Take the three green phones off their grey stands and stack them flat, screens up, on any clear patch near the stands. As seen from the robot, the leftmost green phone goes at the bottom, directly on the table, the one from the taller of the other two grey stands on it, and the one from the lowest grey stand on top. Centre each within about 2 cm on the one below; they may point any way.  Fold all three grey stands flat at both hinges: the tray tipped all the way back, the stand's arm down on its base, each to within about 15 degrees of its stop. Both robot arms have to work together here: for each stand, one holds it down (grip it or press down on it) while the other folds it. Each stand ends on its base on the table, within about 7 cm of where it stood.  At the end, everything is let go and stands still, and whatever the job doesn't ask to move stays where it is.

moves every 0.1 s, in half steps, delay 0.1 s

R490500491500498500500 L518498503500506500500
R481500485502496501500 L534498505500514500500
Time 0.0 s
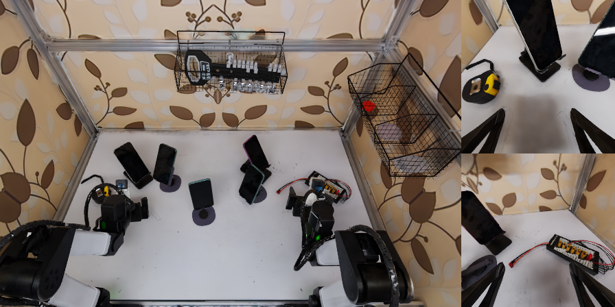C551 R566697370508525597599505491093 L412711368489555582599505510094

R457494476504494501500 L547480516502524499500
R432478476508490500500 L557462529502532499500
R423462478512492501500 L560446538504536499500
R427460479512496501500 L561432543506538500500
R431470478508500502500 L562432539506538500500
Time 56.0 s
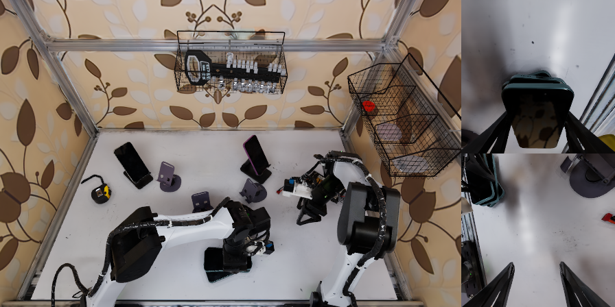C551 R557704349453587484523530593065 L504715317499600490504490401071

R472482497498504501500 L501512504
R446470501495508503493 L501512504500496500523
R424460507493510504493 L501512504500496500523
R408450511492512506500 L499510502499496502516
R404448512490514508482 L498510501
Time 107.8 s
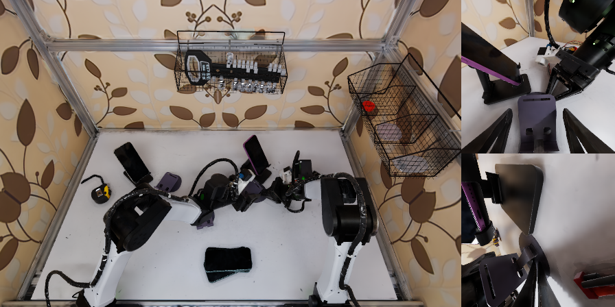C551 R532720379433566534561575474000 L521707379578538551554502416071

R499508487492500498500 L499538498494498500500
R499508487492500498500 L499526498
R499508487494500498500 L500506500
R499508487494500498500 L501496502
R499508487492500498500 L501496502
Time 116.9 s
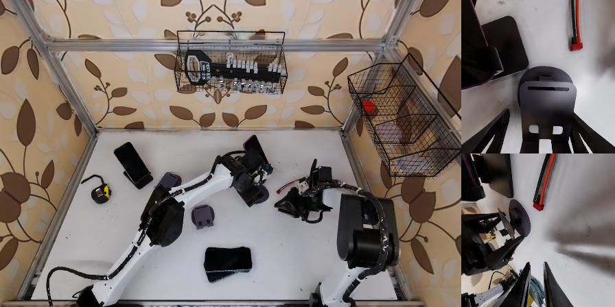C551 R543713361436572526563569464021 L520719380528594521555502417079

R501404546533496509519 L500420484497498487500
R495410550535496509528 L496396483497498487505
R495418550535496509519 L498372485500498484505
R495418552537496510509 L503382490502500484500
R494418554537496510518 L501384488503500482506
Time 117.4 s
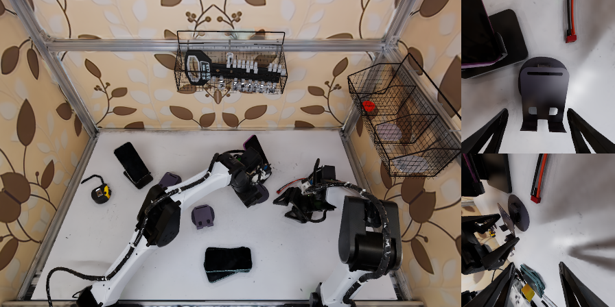C551 R545711359436573523563567462062 L517714377526595519555502417084

R494418556537498510518 L498392485503500482506
R491426549535498509510 L492400482502498484500
R491446533525498508500 L492408482502498484500
R494472517513498507500 L496420484502500484500
R496490509505498505508 L497430487500500485500
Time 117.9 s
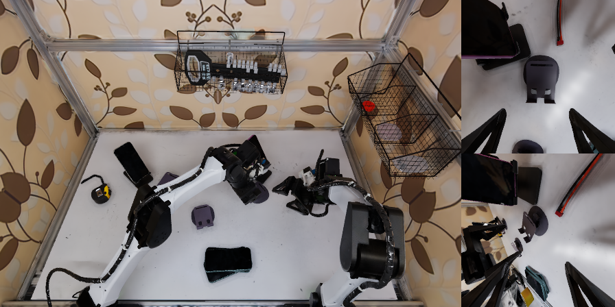C551 R544701366434568533562574473080 L514704374527594520555502417090

R497500503501500502508 L499434489500500485500
L501434490500500485500
R500506500 L499432489502500484500
R501506498 L499428489502500484500
R499506496 L500430492502500484500
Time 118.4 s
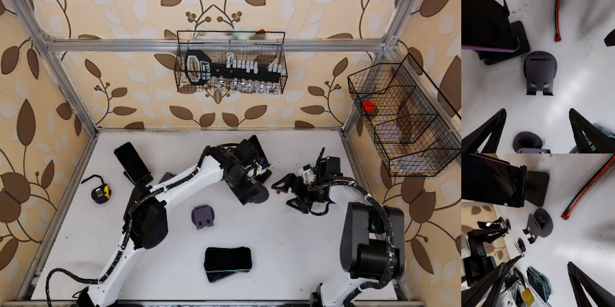C551 R544700367433566534561575476088 L513702373526595519555501417090

R499506496 L507434498503500482500
R501506496 L507442498502500484500
R501506496 L507444498502500484500
R499506496 L507446498502500484500
R499506496 L507446498502500484500
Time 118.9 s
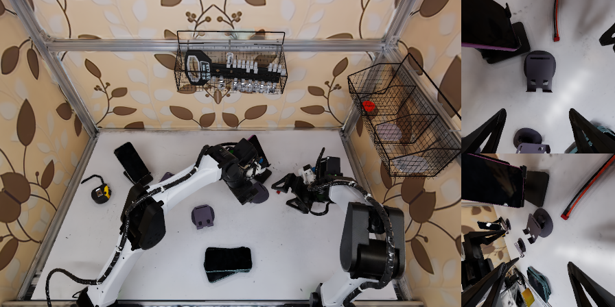C551 R544700367433566534561575475088 L512699372527594519555501417090

R501506496 L506450500502498486500
R501506496 L506466502503498488500
R501506496 L506488502500498494500
R499506496 L506502502
R501506496 L503508503
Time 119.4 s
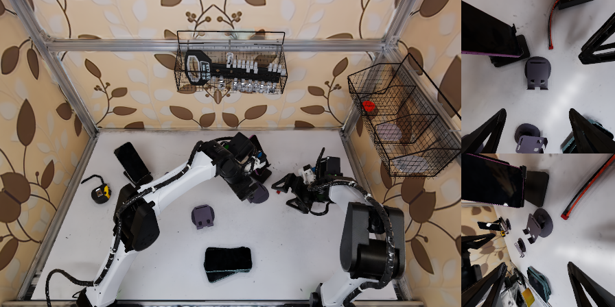C551 R544700367433566534561575475088 L512692371533592520555499416090

R501506496 L503508503
R501506498 L503508505
R501506498 L503508505
R501504498 L503508505
L503508505
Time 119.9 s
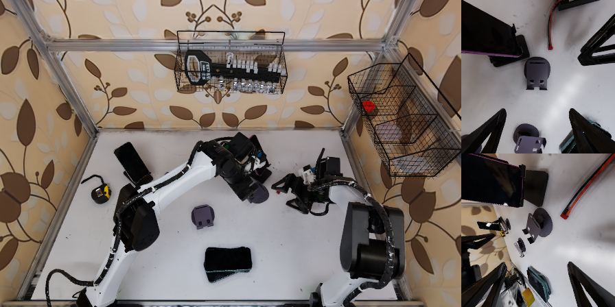C551 R544700367433566534561575475088 L512692371534592520556498417090

L501508502
L501510502
L499512502
L499510502
L498506499
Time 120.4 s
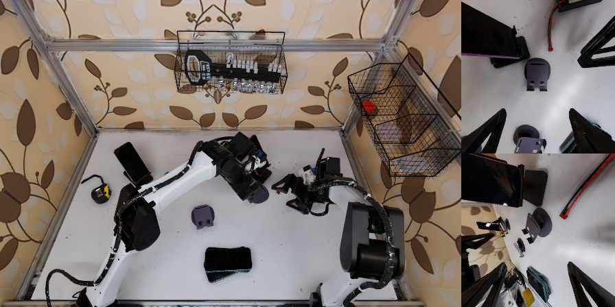C551 R544700366433566534561575474088 L513692372534592521556498417090

hold
hold
hold
hold
hold
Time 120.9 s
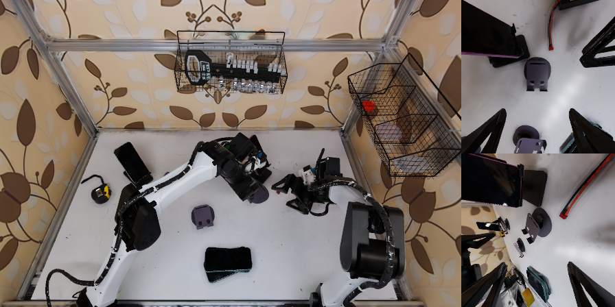C551 R544701366433566534561575474088 L513693372534592520556498417090

hold
hold
hold
hold
hold
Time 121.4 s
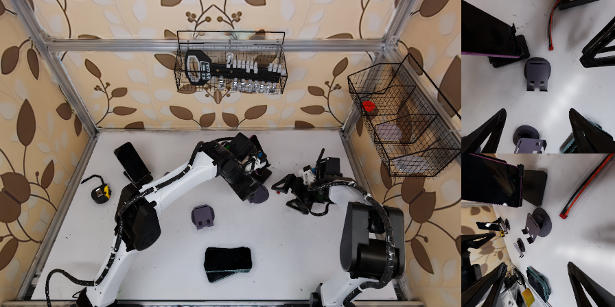C551 R544701366433566534561575474088 L513693372534592520556498417090

hold
hold
hold
hold
hold
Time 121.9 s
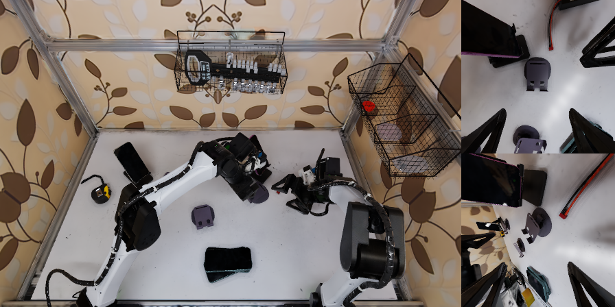C551 R544701366433566534561575474088 L513693372533592520556498417090

done
